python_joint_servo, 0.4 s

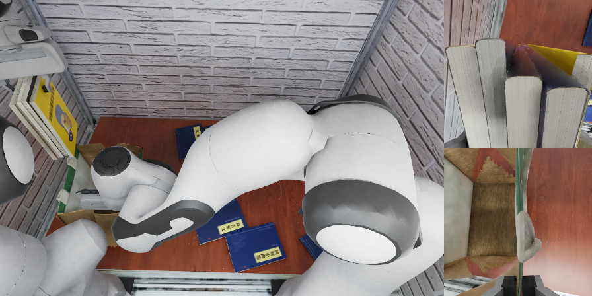R joints 37 7 32 -133 -11 151 118, 194 218 227, 11 20 -97, 10 -98 -19, 4. L joints 44 -14 -22 -110 -3 77 51, 392 437 482, -32 -10 -94, 29 -96 0, 57. Camera -115 -40 891, 63 -1 -78, 1 -100 3
right.servo_j([0.649, 0.117, 0.562, -2.329, -0.194, 2.643, 2.062])
right.gripper.move(0.004)
left.servo_j([0.760, -0.250, -0.383, -1.916, -0.056, 1.347, 0.889])
left.gripper.move(0.057)

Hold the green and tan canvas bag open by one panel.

right.servo_j([0.649, 0.124, 0.563, -2.322, -0.188, 2.639, 2.058])
right.gripper.move(0.000)
left.servo_j([0.756, -0.268, -0.384, -1.935, -0.062, 1.350, 0.890])
left.gripper.move(0.016)
